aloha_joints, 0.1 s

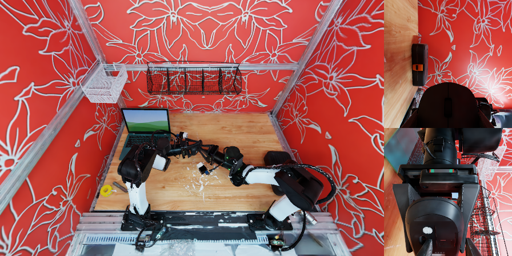R joints 42 92 35 54 -14 -90, 304 24 184, 56 83 -8, 5 6 100, 33. L joints -17 110 39 77 62 -100, 330 40 166, 16 -99 4, 6 5 100, 58. Camera -137 67 870, 65 0 -76, 0 -100 0
[-0.298, 1.915, 0.679, 1.339, 1.089, -1.740, 0.60, 0.741, 1.613, 0.605, 0.945, -0.241, -1.573, 0.34]

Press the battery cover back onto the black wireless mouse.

[-0.292, 1.919, 0.681, 1.340, 1.085, -1.740, 0.18, 0.740, 1.577, 0.566, 0.940, -0.242, -1.573, 0.34]
